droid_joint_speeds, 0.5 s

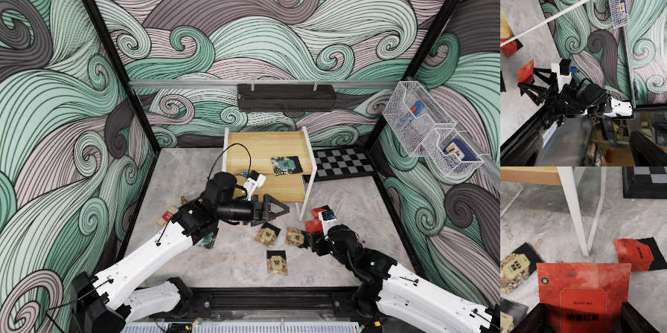R joints 44 41 18 -18 19 22, 214 -171 108, 74 27 -62, 28 -96 -9, 67. L joints -42 64 58 -16 41 -57, 175 -6 324, 7 -96 -28, -28 -29 91, 84. Camera -131 74 890, 64 0 -76, 0 -100 0

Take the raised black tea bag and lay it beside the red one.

[-0.61, 0.25, 0.24, -0.61, -0.41, -0.40, 0.33, 0.22, 0.32, 0.68, -0.55, 0.12, 0.89, 0.10]
